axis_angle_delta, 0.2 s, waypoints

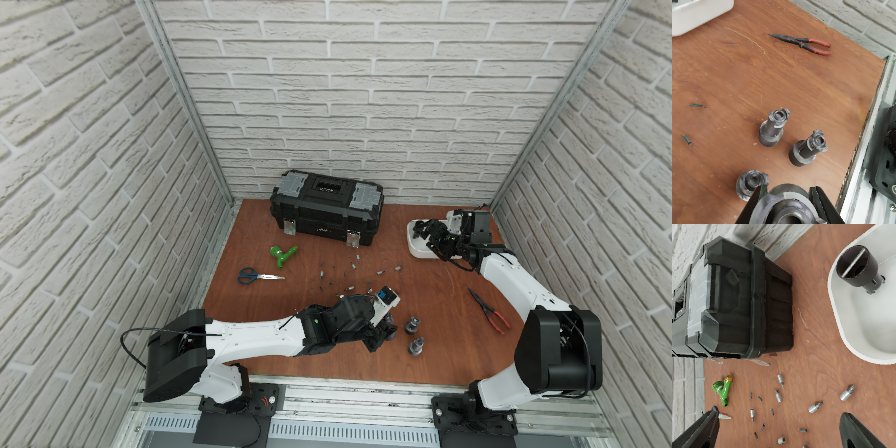R 438 -203 191, 64 50 -59, -16 -66 -73, 80. L 167 -81 160, 32 -77 -56, -82 -52 25, 24. Camera -93 37 870, 64 5 -77, 6 -100 -1

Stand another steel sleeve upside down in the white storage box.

right position: -2.5 3.8 1.7; rotation: 0.98 0.04 -0.20 14.7; gripper: 8.0
left position: 5.8 2.0 3.7; rotation: -0.56 0.52 0.65 28.2; gripper: 0.0
